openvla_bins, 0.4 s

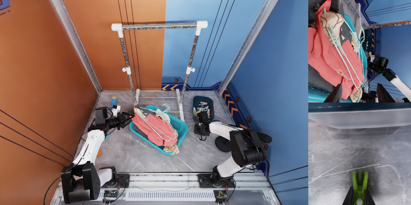R 335 218 945, 9 36 93, 96 21 -17, 15. L -143 100 790, 79 -14 60, 39 -64 -67, 52. Camera 878, 0 -64 -76

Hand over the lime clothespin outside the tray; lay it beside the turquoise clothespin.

110 90 81 150 107 149 0 171 112 126 124 174 125 140
